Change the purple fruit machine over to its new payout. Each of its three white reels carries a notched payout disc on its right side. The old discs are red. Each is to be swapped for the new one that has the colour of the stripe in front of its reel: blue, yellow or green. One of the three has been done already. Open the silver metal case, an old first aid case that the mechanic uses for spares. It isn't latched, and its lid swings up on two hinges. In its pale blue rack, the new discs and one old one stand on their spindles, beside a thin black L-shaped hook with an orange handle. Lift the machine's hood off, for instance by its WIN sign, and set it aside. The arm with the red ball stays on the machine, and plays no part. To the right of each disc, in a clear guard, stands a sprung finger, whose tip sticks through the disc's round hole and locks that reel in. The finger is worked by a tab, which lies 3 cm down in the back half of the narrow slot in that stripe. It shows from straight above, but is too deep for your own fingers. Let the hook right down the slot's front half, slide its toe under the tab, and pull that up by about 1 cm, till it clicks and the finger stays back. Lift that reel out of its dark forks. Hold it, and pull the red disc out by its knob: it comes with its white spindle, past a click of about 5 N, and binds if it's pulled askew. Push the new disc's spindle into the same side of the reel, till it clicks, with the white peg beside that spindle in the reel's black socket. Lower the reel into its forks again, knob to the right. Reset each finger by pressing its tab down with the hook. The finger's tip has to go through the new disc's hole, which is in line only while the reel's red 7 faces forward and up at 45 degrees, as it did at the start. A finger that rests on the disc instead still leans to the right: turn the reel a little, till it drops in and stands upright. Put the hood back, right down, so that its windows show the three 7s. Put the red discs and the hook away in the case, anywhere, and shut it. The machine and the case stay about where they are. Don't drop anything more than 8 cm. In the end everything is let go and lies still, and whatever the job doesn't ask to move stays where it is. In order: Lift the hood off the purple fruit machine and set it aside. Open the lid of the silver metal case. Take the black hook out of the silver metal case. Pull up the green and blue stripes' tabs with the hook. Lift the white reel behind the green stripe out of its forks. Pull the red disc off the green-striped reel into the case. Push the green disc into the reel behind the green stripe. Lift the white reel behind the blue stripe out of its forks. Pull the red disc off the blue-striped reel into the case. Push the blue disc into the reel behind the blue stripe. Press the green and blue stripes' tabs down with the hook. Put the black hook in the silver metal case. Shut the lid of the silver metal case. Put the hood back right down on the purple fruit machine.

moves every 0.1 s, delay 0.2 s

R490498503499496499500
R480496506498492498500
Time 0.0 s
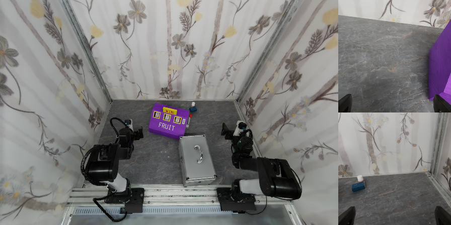C551 R605685370505503600600507495097 L446708378507540591599487499097

R467492510498486497495
R458486514499482496495
R462486513499484496500
R460488513498483496500
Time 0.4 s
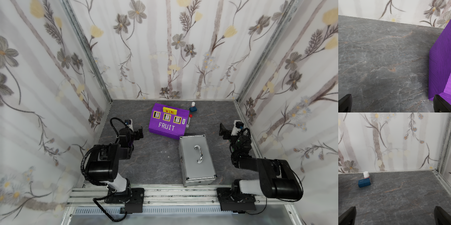C551 R599686371497506600600506503093 L446708378507540591599487499097

R459489512498482496500
R461489512498483496500
R459489512498482495494
R457493513496481495494
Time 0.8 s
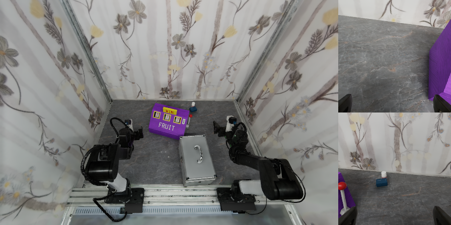C551 R587682376480508598598503520092 L446708378507540591599487499097

R459495512496482495500
R458496511496482495500
R456497511495481495500
R459496510496482496500
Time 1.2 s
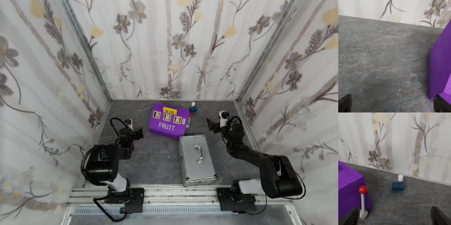C551 R574679380462512592592500539087 L446708378507540591599487499097

R458495511496482496494
R457496510496481495494
R459496509496482495500
R458495509496481495500
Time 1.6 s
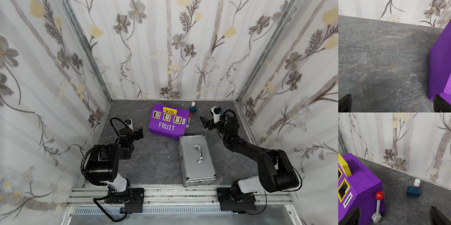C551 R563677384449516584585499552083 L446708378507540591599487499097

R456496509496480495500
R459497508496482496500
R458498507496481496495
R457498506495480495495
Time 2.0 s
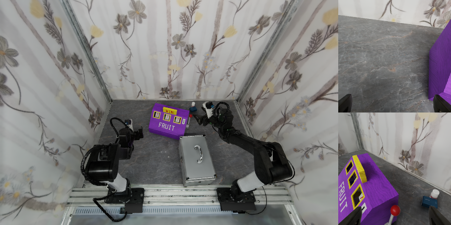C551 R549674389434521572573497568081 L446708378507540591599487499097

R460497507496481496500
R458497506496481496500
R457499505495480495500
R460500504495481495500
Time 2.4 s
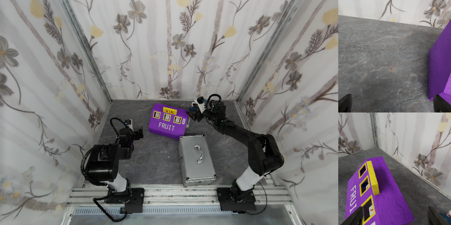C551 R537671393423525559560497580077 L446708378507540591599487499097

R459499504495480495494
R460502502494480495494
R463503502494482496500
R468510499494485496500
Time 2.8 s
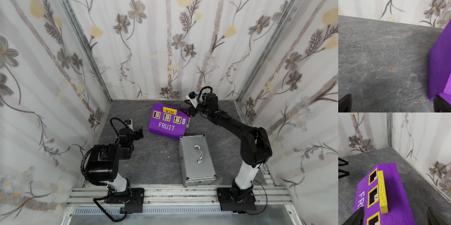C551 R524668398415529544545497589071 L446708378507540591599487499097

R474515497494488497500
R478516498495490497500
R482514498496492498500
R486512498498494499500
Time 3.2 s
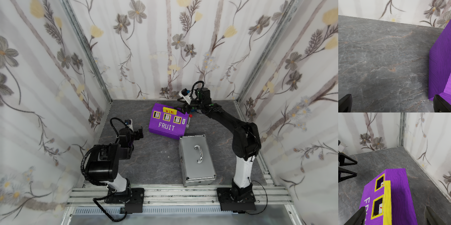C551 R517669399412533534536499593071 L446708378507540591599487499097

R489510498499496500500
R489509499499497500500
R489509500500497500500
R489510501
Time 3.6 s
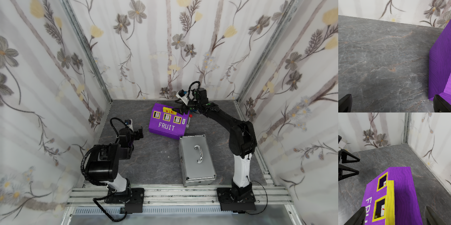C551 R514673399411535530532501595071 L446708378507540591599487499097

R489509502
R491505502
R493502503
R495500503
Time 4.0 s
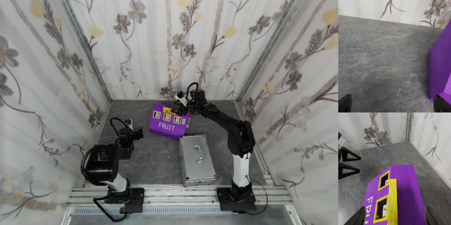C551 R512675399411536528531502595071 L446708378507540591599487499097

R495501503
R495501503
R495501503
R495500502
R496498501
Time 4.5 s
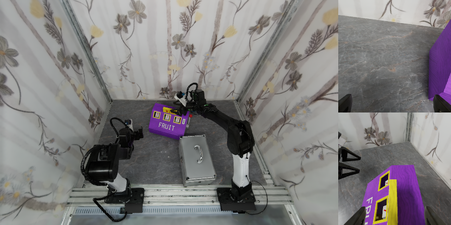C551 R511676399411536528531502595071 L446708378507540591599487499097

R498496500
R499497500
hold
hold
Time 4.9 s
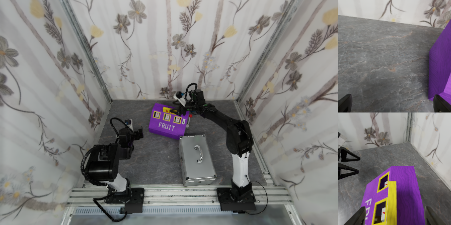C551 R510676399411535528530501595071 L446708378507540591599487499097

hold
R496508498500499501482
R492514498501499501482
R491517497500500501490
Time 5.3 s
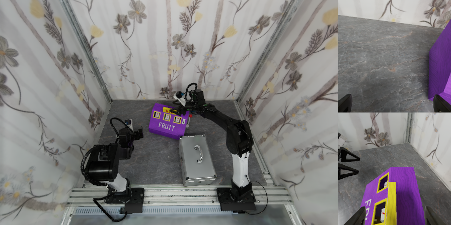C551 R510675400411535528530500595063 L446708378507540591599487499097

R492523497498500500489
R494524498498501500489
R496521500498501500494
R499518500497502500500
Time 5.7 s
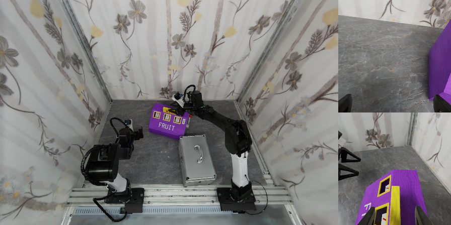C551 R507678399409532527528497596043 L446708378507540591599487499097

R499517501497502499490
R499517500496502499490
R498520500496502499495
R498521500496502499500
